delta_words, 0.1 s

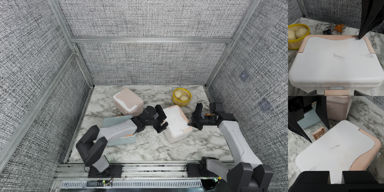R 295 732 358, -69 64 33, 44 1 90, 0. L 126 758 379, 83 48 30, 34 0 -94, 74. Camera 900, 0 77 63, 100 0 0

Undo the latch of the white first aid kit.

R right 12 down 15 near 4 tipnear 2 cw 2 tipright 4 L down 3 near 1 tipnear 1 tipleft 1 close 1
